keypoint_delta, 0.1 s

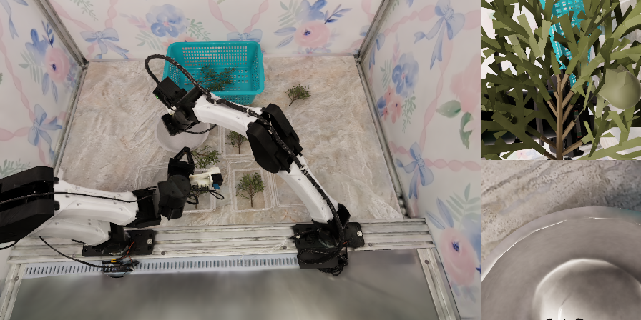R -215 773 531, -39 87 32, 81 15 57, 13. L -155 694 386, 8 16 98, -23 96 -14, 7. Camera 838, 0 89 46, 100 0 0

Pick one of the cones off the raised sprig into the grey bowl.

R498522508507502504486498490 L500500500501494501498507499
